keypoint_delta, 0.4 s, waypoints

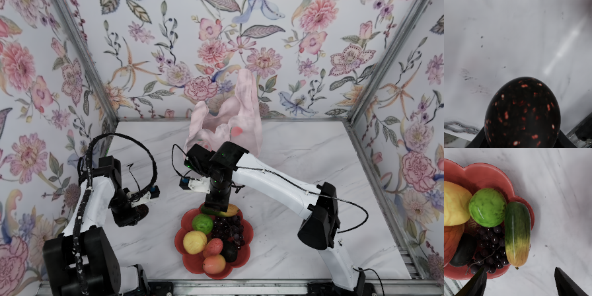R -12 707 380, -6 99 14, 15 -13 98, 73. L -296 776 349, 5 100 4, 49 1 -87, 49. Camera 868, 0 77 64, 100 0 0

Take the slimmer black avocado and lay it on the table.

R497507499509500490509502499 L497499503492499499496501486
